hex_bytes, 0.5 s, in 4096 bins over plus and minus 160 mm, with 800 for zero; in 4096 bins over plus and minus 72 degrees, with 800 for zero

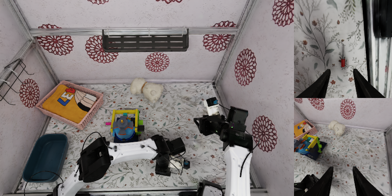R 239 641 418, -37 57 74, 92 13 36, 44. L 88 856 274, 18 98 -4, -19 0 -98, 54. Camera 900, 0 76 65, 100 0 0

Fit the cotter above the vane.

8008008008008008007D17FF80088880080080065D
